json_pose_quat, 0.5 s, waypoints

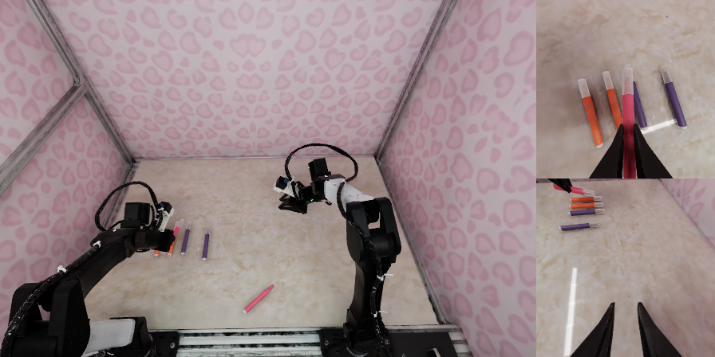R 426 -115 97, 16 74 -65, 98 -19 3, 31. L 306 274 72, 45 -19 -87, -25 -96 7, 14. Camera -114 -58 881, 64 0 -77, -2 -100 -1
{"right": {"position": [0.426, -0.115, 0.097], "rotation": [0.254, -0.696, -0.584, -0.332], "gripper": 0.031}, "left": {"position": [0.306, 0.274, 0.072], "rotation": [0.068, 0.961, -0.114, 0.244], "gripper": 0.014}}

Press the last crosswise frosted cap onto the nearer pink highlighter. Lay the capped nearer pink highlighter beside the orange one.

{"right": {"position": [0.452, -0.163, 0.081], "rotation": [0.246, -0.952, -0.145, -0.113], "gripper": 0.036}, "left": {"position": [0.312, 0.379, 0.021], "rotation": [0.002, 0.952, 0.004, 0.305], "gripper": 0.009}}
